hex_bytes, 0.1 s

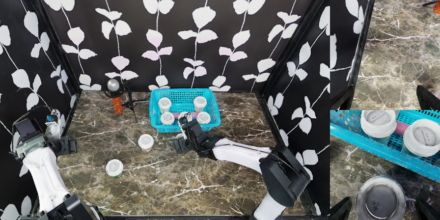R 105 798 477, -27 75 60, 90 -2 43, 93. L -389 688 381, -10 82 56, 98 0 18, 93. Camera 879, 2 77 64, 100 -2 0

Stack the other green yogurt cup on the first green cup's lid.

7DA7FD83080780580000F800800800800800800004
